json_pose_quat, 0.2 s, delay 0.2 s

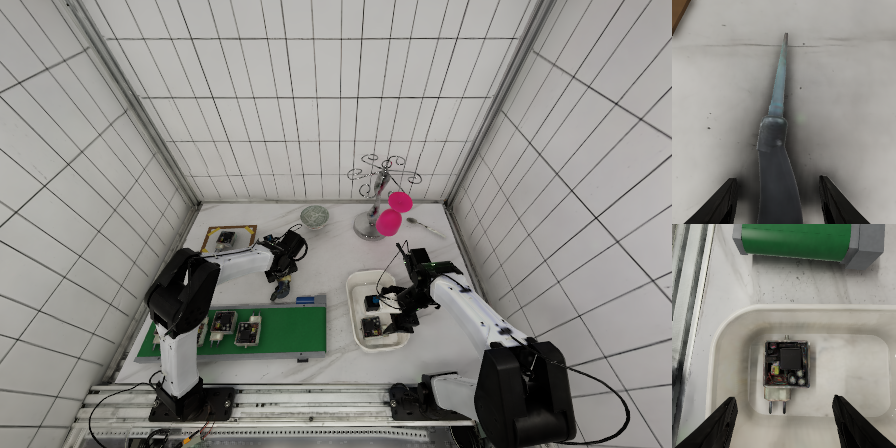R 191 -198 102, -7 50 -86, 99 12 -2, 73. L 394 139 15, 39 21 -90, 47 -88 -1, 56. Camera -54 -65 800, 65 0 -76, 0 -100 0
{"right": {"position": [0.191, -0.198, 0.102], "rotation": [0.200, -0.642, -0.721, -0.167], "gripper": 0.073}, "left": {"position": [0.394, 0.139, 0.015], "rotation": [0.059, -0.945, -0.233, -0.220], "gripper": 0.056}}

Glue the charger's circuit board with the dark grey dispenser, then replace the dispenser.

{"right": {"position": [0.191, -0.199, 0.102], "gripper": 0.072}, "left": {"position": [0.396, 0.141, 0.015], "rotation": [0.058, -0.947, -0.228, -0.218], "gripper": 0.047}}
